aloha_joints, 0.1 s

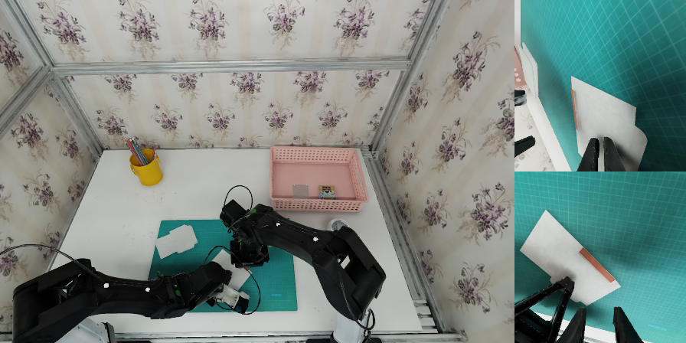R joints 44 103 72 -55 -8 39, 220 -42 62, -4 16 -99, 11 -98 -16, 23. L joints -63 92 31 13 -17 71, 205 12 19, 55 -43 -72, -58 43 -70, 3. Camera -115 -77 881, 64 0 -76, -1 -100 0
[-1.106, 1.606, 0.535, 0.223, -0.296, 1.234, 0.04, 0.775, 1.805, 1.263, -0.954, -0.144, 0.684, 0.27]

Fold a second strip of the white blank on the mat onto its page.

[-1.106, 1.609, 0.537, 0.200, -0.292, 1.233, 0.03, 0.803, 1.749, 1.186, -0.860, -0.106, 0.982, 0.33]
